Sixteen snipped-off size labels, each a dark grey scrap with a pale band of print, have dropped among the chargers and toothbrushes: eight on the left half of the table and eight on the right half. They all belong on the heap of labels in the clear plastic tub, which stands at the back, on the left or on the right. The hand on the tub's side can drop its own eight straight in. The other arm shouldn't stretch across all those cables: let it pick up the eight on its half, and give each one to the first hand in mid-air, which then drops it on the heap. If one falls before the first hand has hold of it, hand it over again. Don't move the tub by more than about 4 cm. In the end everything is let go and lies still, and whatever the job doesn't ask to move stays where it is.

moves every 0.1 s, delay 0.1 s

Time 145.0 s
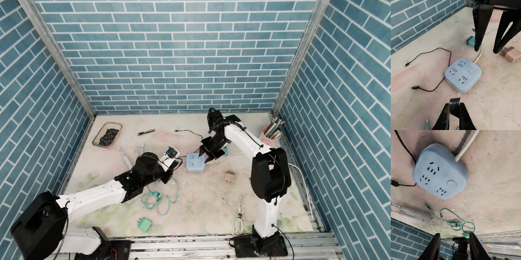C550 R510692374460592495563524426035 L469688365553553566572513432013

R566521541510483474500 L424505527480477502490
R567521543509483474500 L425502529482476500490
R567523545508483473500 L426505530485476500490
R567525545507483473500 L427509532485475500490
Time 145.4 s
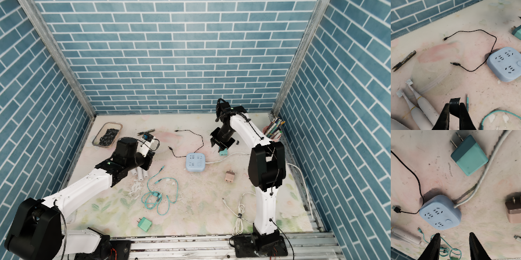C550 R526695390480598505578519440035 L443686379532564570589505455013

R567528544505484475500 L428513533487475499490
R567529545504485476500 L428511535490475499490
R565532543502489481500 L427510537493476499490
R562534541500492485500 L427509540496476499490
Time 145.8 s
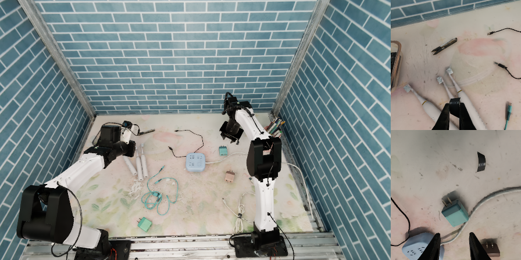C550 R543701406497599512587508452035 L418689392513571569598501481013

R552538531498495489500 L427510542498479499490
R542541524497497492500 L427511542499481499490
R527540511496498494500 L428514543500486500490
R518537506497498496500 L430516543501491500490
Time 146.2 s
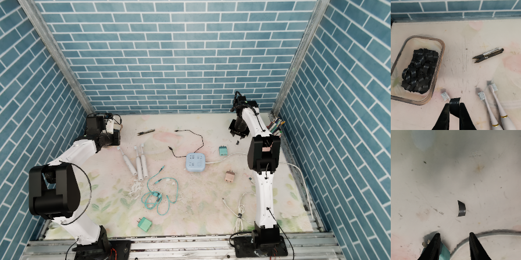C550 R555709415503599513589503455036 L396692405500573569600500500013

R511531503498499497500 L443523537501496500490
R509530501498500497500 L456528531
R508528499497501497500 L479530519501504500490
R508526498497501497500 L494529511502505500490
